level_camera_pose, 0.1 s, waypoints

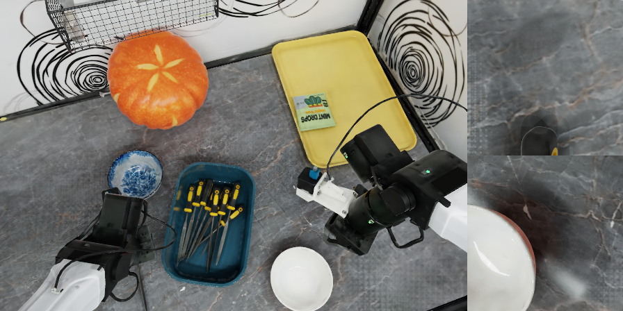R 174 625 144, -30 95 -6, 58 24 78, 25. L -211 739 147, -10 95 30, 95 0 31, 14. Camera 754, 0 90 43, 100 0 0
R544656286470595494558524578025 L447685287490595530595500531014

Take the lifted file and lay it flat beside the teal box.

R544658283471595489559527576026 L447686286489595529595501532000
